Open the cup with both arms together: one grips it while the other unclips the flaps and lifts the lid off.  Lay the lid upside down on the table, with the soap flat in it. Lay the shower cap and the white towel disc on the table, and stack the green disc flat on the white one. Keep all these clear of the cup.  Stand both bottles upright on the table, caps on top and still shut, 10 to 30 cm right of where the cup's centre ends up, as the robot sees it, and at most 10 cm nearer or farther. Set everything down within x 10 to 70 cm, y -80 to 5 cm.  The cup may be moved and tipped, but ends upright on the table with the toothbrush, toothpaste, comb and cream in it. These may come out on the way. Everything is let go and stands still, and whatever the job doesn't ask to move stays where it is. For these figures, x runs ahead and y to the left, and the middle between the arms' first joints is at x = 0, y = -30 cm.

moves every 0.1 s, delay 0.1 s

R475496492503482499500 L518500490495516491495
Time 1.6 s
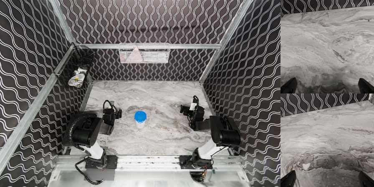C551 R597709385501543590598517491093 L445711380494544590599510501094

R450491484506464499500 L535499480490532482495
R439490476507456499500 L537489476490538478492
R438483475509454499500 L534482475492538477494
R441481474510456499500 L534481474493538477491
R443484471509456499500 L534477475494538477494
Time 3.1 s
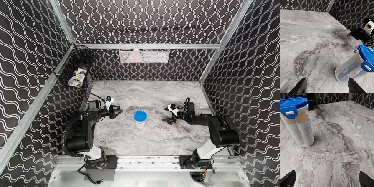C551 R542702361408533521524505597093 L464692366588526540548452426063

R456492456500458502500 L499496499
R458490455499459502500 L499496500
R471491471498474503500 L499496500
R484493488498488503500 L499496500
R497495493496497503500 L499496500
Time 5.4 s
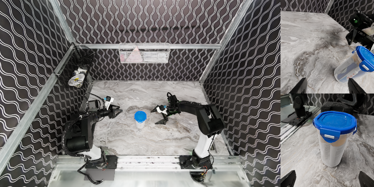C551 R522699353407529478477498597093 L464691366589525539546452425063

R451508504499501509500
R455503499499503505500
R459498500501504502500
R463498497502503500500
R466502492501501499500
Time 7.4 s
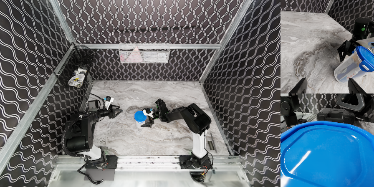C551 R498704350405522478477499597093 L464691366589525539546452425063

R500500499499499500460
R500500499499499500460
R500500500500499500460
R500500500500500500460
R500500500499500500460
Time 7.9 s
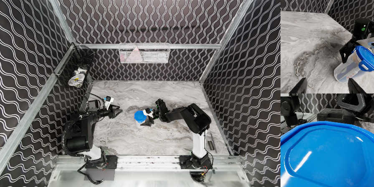C551 R498704350405521477477499597074 L464691366589525539546452425063

R500500500499500500460
R507495507499505500490
R515490515499510500490
R521485524501519502490 L516498501491504495500
R526482533502528503490 L532495502483506491500
R527483535503532503490 L545493503479510489500
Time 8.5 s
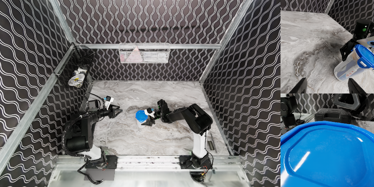C551 R501704351404521484484501599074 L465691367589525538545449427063

R527485535503533503490 L552492501479512488500
R520492525503523502490 L550491503480512488500
R514498516503514502490 L549489503480512487500
R508500511502508501490 L550488502481512487500
R506502509501506500490 L550486502481513488500
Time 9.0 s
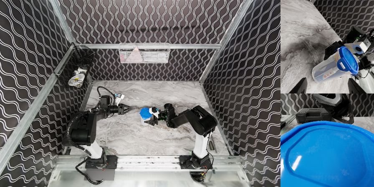C551 R508704356402521507507500600074 L485690367597520517526426437063

R506502509500505499490 L534491500489509492500
R506501509500505499490 L517496499496506496500
R506501509500505499490 L505499498500503499500
R506501509500505499490 L502500499
R506501509500505499490 L502500499
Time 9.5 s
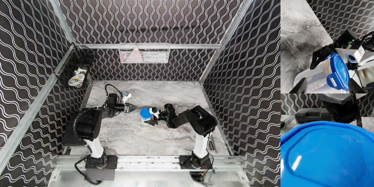C551 R508704356402521508508500600074 L495688367599514506515418445063

R505501508500505499490 L502501499
R504501506500504499490 L502501499
R502501503 L502501499
R501501501 L502501499
L502501498
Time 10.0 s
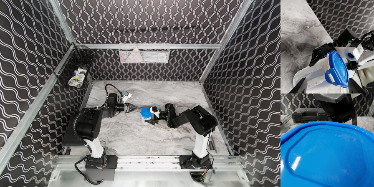C551 R509704358403521511511499599074 L495688367599514506515418444063

L501501498
L501500499
hold
hold
hold
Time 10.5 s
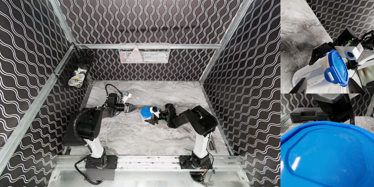C551 R509704359403521512512499599074 L495688367599514505515418444063

hold
hold
L501499499481499497500
L503497498463498494500
L504497498455498493500
L504497497454498493500
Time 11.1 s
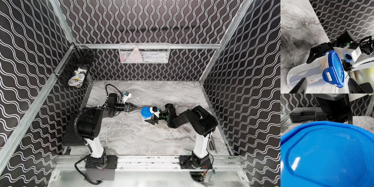C551 R509704359403521513513499599074 L496688367599512504513409460063

L505497495454498493500
L505497493454498493500
L507498493458498493500
L509498494463498493500
L515500493479497496500
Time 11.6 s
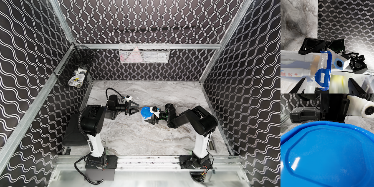C551 R510704359403521513513499599074 L498689366600506502505401514063

L521502492492497499500
L516501493499497500500
L508502495499498500500
L502502497499497500460
L502502497499498500460
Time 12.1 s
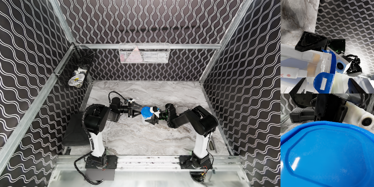C551 R510704359403521513513499599074 L503690363600504500504403526053

L502501498499498500475
L502495500502498499493
L502495500502498499494
L502495500502498499494
L502498500503499499504
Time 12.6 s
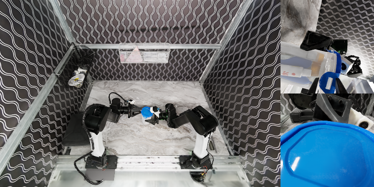C551 R510704359403521513513500599074 L503691362600505501504404529025

L502501500504499500500
L495521486501502515500
L489540472499505531500
L488532480504503537500
L488524489509502541500
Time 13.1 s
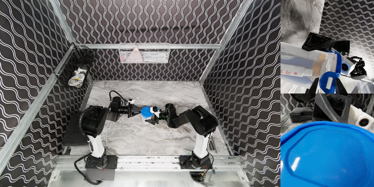C551 R510704359403521513513500599074 L502691363599511502511403524025

L487520492511501545500
L485517494514499549500
L483515495515499551500
R498501498 L481513494515499550500
R498501497 L488506495509500530500
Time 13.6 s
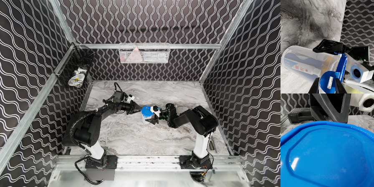C551 R511704360403521514515501599074 L501691365587548509548412507024

R498501497 L496499496504501512500
R498501497 L496498494499501505531
R498501497 L494495492497501504531
R499501498 L486493495498502502523
L477491500501502501505
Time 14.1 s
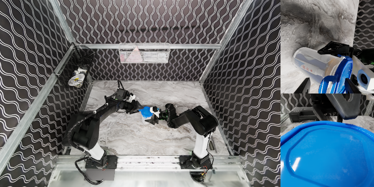C551 R510704359403522513513499599074 L501690364579561512561421501054

L487475506514490487500
L500458510526477473500
L509459492529473467500
L512459487530471467500
L507458486530469465500
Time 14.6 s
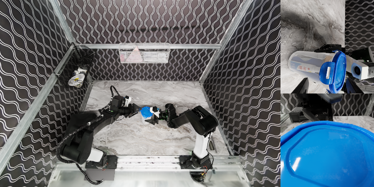C551 R510704359403522513513499599074 L499688359584543534547412496058

L499456485531466463500
L495475487525464469500
L492495486519463476500
L496503488511478485500
L497494494508491491500
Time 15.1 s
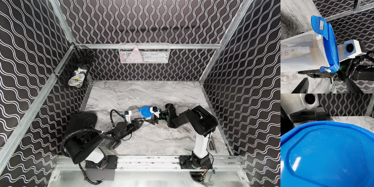C551 R510704359403521513513499599074 L507694343578513561527405486058

L494474507509495491500
L496480505506498494500
L495491504503498498500
L495495504502498499500
L495497505
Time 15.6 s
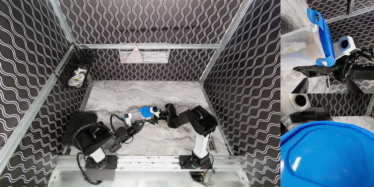C551 R510704359403521513513499599074 L507691342577503564520404481058

L495498505
L495500504
L497500502
L498500501
hold
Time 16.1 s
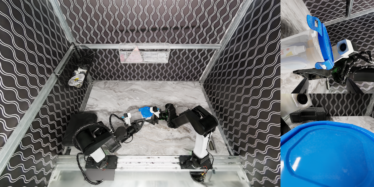C551 R510704359403521513513499599074 L506690343576502565519404480058

L499502500
L499503500
L499503499
L500503500
L500502500
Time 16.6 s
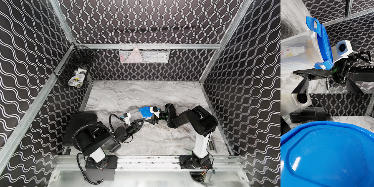C551 R510704359403521513513499599074 L506690343575502566520404480058

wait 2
L505502507499499501500
L509503515
L512503520
L513505521
L509504513
L506503506499501501500
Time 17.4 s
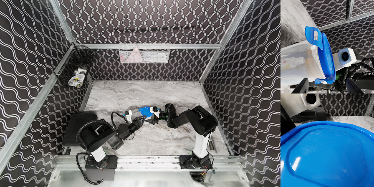C551 R510704359403521513513499599074 L508690349574502567520404480058

L504501504499501501460
L504501504499500501460
L504500503500500500480
L504497502501501499495
L505497502501501499495
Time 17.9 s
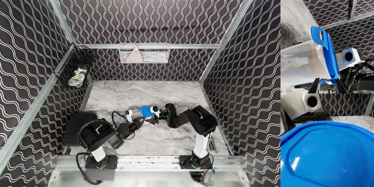C551 R510704359403521513513500599074 L508691349574503567522404481024

L504497502501501499495
L504499503501501499505
L504501502
R498500499 L497531494481500511500
R497500498 L489560485460499524500
R497500497 L489553483454499526500
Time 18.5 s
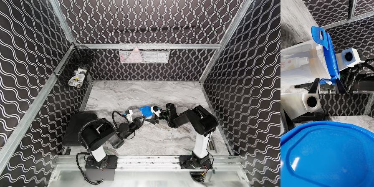C551 R511704360403521514514500599074 L509691350574506567523404484024

R497500498 L488545481454499524500
R497500498 L488539479453500524500
R497500497 L487534476452500523500
R496500497 L486530475453500521500
R496500496 L486526474455500519500
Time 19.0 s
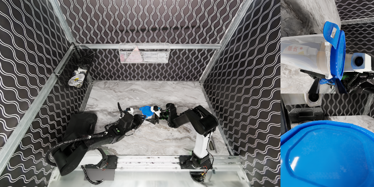C551 R511704360403521514515500599074 L509690349569542559539410519024

R496500496 L493514484472500510500
R496500496 L501501495489500502500
R497499497 L499502495495499500531
R498499498 L496502493494499501531
R499499498 L494498484496499500522
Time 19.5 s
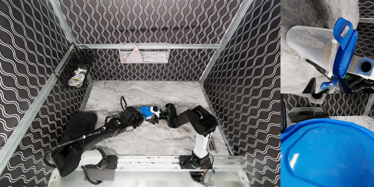C551 R510704359403521514514499599074 L508690347565560547547420537045

R502499502 L491494476498499499505
R505499505 L491496478
R505499505 L492503483
R504499505 L491514491496498503500
R504499504 L491518493495498504500
